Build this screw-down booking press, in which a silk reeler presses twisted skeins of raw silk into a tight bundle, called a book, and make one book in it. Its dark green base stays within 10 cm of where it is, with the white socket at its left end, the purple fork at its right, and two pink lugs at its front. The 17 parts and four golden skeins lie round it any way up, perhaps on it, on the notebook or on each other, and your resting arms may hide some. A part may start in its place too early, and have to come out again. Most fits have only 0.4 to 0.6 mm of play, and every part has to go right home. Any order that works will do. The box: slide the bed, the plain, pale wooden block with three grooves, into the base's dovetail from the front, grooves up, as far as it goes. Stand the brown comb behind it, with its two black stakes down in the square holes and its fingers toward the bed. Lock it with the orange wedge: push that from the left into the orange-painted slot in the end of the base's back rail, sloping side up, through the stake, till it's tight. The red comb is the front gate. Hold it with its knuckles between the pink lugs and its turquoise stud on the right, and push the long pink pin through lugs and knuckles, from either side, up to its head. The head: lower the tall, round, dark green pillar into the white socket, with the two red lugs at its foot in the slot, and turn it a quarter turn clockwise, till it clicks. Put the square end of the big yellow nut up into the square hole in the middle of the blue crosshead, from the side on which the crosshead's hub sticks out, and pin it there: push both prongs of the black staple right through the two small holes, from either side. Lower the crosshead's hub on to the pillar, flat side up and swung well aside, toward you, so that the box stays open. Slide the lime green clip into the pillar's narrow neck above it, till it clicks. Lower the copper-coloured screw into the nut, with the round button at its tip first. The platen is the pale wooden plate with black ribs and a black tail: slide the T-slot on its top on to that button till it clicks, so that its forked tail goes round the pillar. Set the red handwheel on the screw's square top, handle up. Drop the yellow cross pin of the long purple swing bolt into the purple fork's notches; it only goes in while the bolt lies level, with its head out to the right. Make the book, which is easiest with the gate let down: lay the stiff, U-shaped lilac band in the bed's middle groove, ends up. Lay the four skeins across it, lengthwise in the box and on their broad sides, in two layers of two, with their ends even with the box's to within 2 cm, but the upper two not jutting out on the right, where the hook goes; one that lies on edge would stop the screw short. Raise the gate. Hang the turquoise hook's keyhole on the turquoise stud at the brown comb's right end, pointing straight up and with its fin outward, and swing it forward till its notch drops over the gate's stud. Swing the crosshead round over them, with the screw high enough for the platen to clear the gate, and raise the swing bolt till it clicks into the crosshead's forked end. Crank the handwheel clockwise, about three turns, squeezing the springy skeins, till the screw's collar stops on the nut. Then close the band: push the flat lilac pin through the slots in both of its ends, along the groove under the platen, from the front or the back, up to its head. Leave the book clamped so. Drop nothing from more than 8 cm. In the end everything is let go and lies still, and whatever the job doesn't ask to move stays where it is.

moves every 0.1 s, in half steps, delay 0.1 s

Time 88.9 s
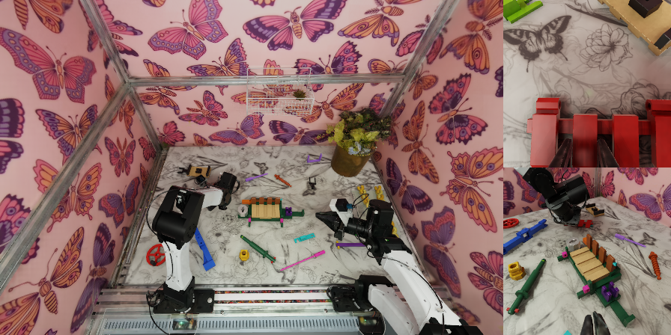C551 R556679337415527545546499589000 L444719383450573546569502573025

L507510496498502493500
L507510496
L505508497
L502504499
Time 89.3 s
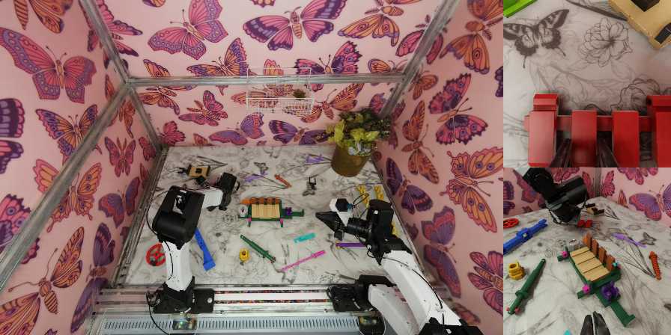C551 R556679337415527545546499589000 L445720383452575546570501572025

hold
hold
hold
hold
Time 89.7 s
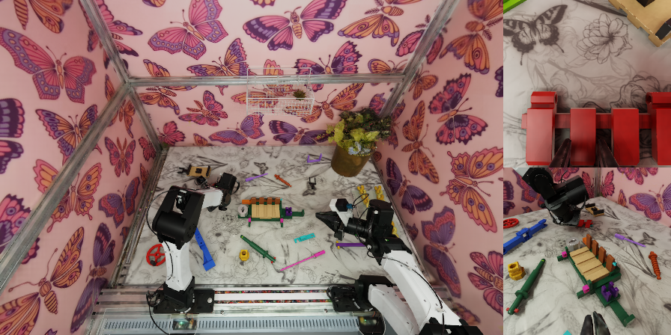C551 R556679337415527545547499588000 L445721383453575546570501572025

R500500500498500500532 L500498500500500502476
R500500500498500500532 L498498500500500502476
R500500500498500500521 L498498500500500502481
L500498500500500502481
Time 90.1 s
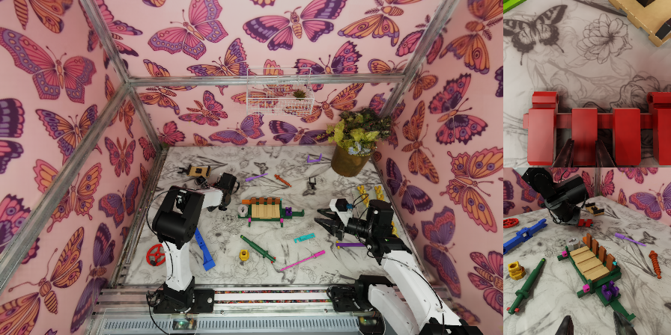C551 R556679337415528545547500588031 L445721383453575546570501572020

L498498500500500502481
L498498500
R502502499501496494500 L498480500
R505506495502490486500 L500462500
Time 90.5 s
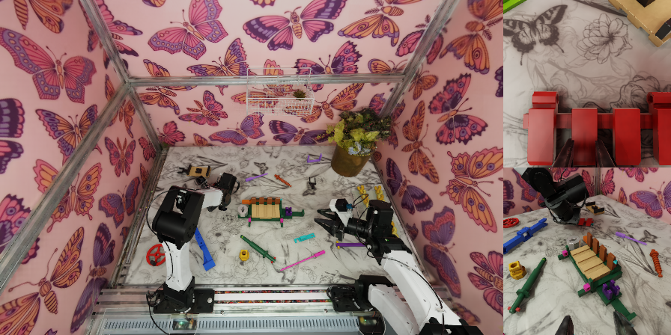C551 R556680337415528545547501588031 L445721383453575546570501572020

R509512488500482475500 L502432500
R513514483502476468500 L502404499
R513522474499472465500 L520390487503510497490
R511532466497470464500 L536390474501518496490
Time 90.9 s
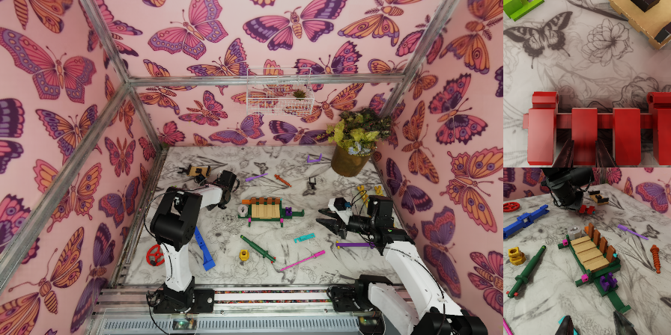C551 R558681337416538539541496591031 L445715382452576543570503572020

R509528463498472468500 L542412463499520496490
R509526465498474468500 L556430452493526496490
R512526468498474468500 L559438447491530496490
R512524470498476468500 L558440445489532495490
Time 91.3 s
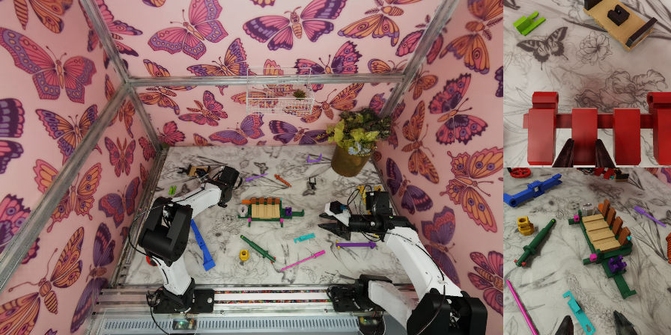C551 R560685334419552528528492596031 L451703377457577548576502565020

R512524470496474468500 L559438441489532493490
R512524470496474468500 L557440438489532493490
R512522470495474470500 L557444438489532493490
R512522470495474470500 L559440439489532493490
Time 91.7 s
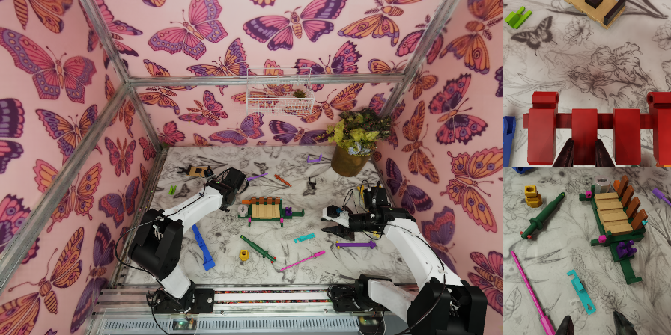C551 R563688332426565519516489598031 L459696369466580549585504552020

R512522470493474469500 L561438441489532493490
R509520471493476469500 L560434443491530494490
R511522472493476469500 L560434443492532492490
R514522470493476469500 L557434438490532491490
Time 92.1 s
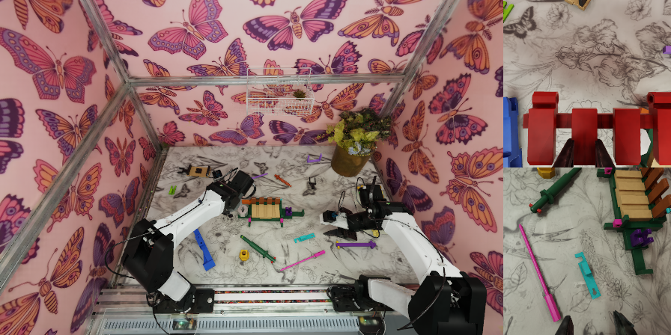C551 R565690330435575511503488599031 L469689360475583549592505538020

R515522473493476469500 L555434438490530491490
R515520473493476469500 L557434438490530491490
R516520471494476467500 L556434436489532493490
R517520473493478469500 L552438435489530493490
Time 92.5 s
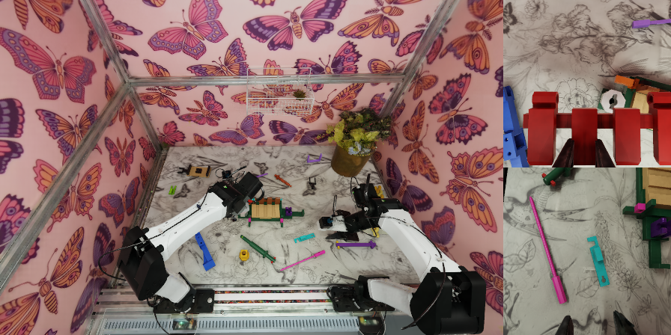C551 R567693327447584503490490599031 L478681352484586548597505523020

R520522472492476465500 L552436433489530493490
R520522472491476465500 L547438436490530491490
R517518473491478469500 L539446446492524492490
R517528473493480469500 L528456454491520494490
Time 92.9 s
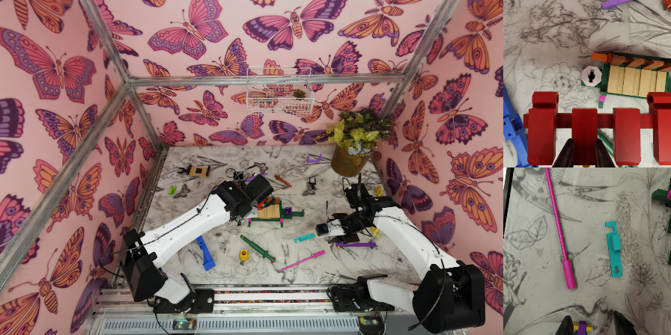C551 R569696325461592496477494597031 L487674344493589546600504508020

R515534475493480471500 L523462460493516494490
R513540474492482473500 L521464466495516495490
R510536476491486479500 L517472473497512495490
R507534479493492486500 L511478482497508495490
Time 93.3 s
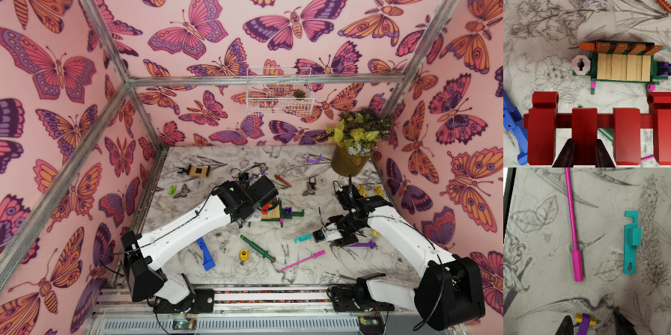C551 R570700323474596492468499595031 L491670340497590543600503501020

R504528485494496492500 L507482487499506496490
R500528484495498497500 L506484491500504494490
R498528485495498497500 L508484494500504494490
R496526484494498499500 L508484494500504494490
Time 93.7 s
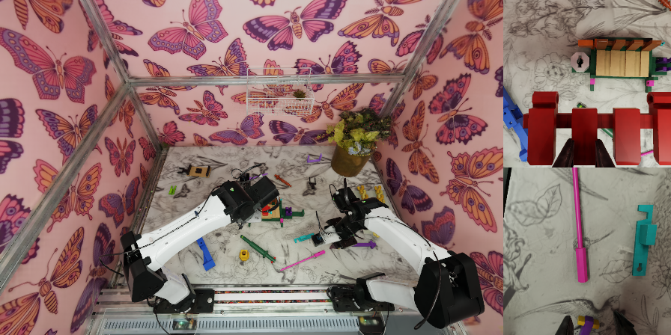C551 R570703323477597492466500594031 L491669338497590542600503500020

R496526484492500498500 L508484494500504494490
R498524485492500498500 L505486495501504494490
R498518483492500498500 L503490495
R498514483492500498500 L501492496
